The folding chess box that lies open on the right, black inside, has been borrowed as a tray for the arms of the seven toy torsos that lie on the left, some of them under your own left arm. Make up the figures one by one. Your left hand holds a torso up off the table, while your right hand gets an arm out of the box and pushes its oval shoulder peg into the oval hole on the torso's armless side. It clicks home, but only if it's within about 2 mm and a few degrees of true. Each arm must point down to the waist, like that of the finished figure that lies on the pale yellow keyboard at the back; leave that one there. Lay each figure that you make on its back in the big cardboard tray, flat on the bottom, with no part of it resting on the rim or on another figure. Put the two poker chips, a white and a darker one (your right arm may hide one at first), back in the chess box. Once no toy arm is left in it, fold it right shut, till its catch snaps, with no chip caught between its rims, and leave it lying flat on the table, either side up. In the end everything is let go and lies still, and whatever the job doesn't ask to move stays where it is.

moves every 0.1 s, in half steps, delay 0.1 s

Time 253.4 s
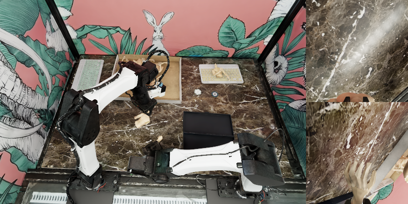C558 R496687317493572569454436562011 L491680349520597486564476427014

R460454536507500516490 L507502484
R464458530507500514490 L505502484
R471462522505500514490 L503502486
R471462520505500512490 L501502486
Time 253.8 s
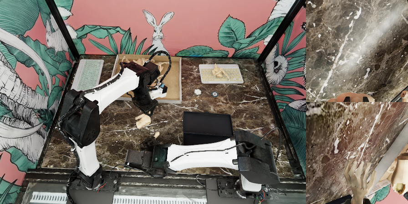C558 R493687321492571570455435561011 L492680348520597486563476426014

R471462520505500514490 L501500484
R468462524505500514490 L501500482
R473462520505500514490 L501500482
R473462516503500514490 L499500484
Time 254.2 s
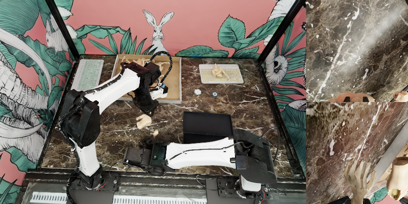C558 R492687323492571570454434560011 L493680347520597486563476426014

R475462510503500514490 L497500488
R475462508503500514490 L495502488
R477462509503502514490 L495502488
R477464509503502514490 L497500490
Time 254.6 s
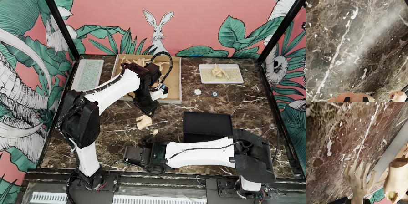C558 R492686323491570571454434560011 L493680347520597486564476427014

R479468509503502512490 L500498494
R490478505501502508490
R496486502
R500490502
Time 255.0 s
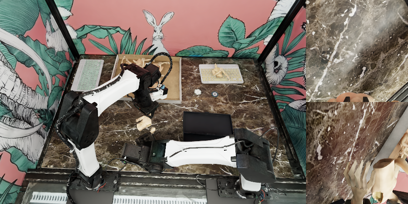C558 R489683324489569571458432560011 L493680346520597485564476427014

R500492500
R500492500
R500492500
R500492500
R502494500
R502494500
R502494500
R502496500
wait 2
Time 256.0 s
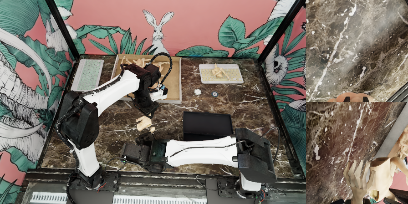C558 R489682324488569571459431560011 L492680346520597485564476427014

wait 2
L502500496495498492490
L507500490491496485490
L509498487493496486490
L511494489495498490490
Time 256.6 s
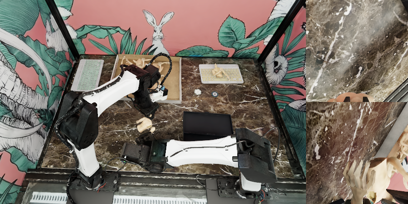C558 R489682324488569571459431560011 L493680344523596483564472428014

L508494497498498494490
L508494495
L508494493
L506494492
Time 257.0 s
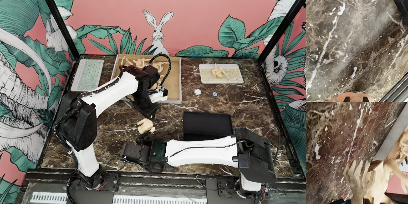C558 R489682324488569571459431560011 L494680343526595482563469429014

L506496492
L502500496
hold
hold
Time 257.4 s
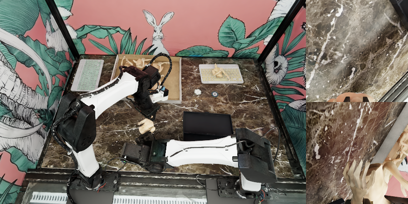C558 R489682324488569571459431560011 L495679342526595483563469429014

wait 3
R496498502502500502490 L503496490496500498490
R494494504504500504490 L505494482492502496490
R487488515505502510490 L515488459483502491490
R478480527509504517490 L524482433471504488490
R472474538511506521490 L532474412459504485490
R465466550514508527490 L537468388449504483490
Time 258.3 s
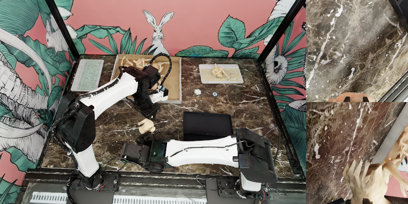C558 R489682324488569571459431560011 L495679342527595483564469429013

R463460548514510529490 L537462388449504479490
R463454548516510533490 L535456390447504477490
R461458544518510531490 L531460390443500478490
R462466538518508527490 L523466393439496482490
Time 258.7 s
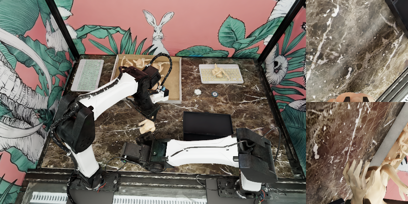C558 R489682324488569571459431560011 L495678341528594482563468429013

R460472530519504523490 L523472387437498484490
R461478522519502519490 L521476383435502486490
R464472528517504521490 L527472385441506484490
R466468534517506523490 L531468390447508481490
